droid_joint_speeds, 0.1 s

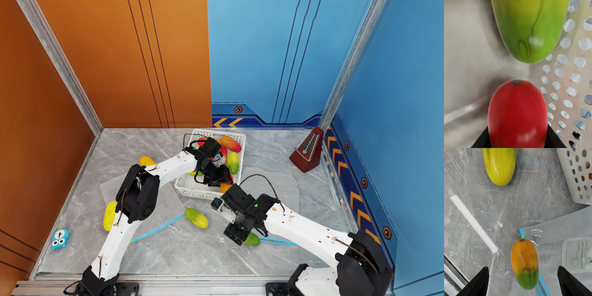R joints 46 75 50 -49 1 -12, 188 -115 101, 22 18 -96, 84 -54 9, 75. L joints -36 140 114 -43 28 -36, 398 -82 40, 0 -57 -82, -10 -82 57, 48. Camera -136 -58 890, 65 -1 -76, 0 -100 1

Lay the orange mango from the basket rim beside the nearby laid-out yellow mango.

[0.00, 0.00, 0.00, 0.00, 0.00, 0.00, 0.20, 0.28, 0.02, 0.80, -0.96, 0.09, 0.31, 0.57]
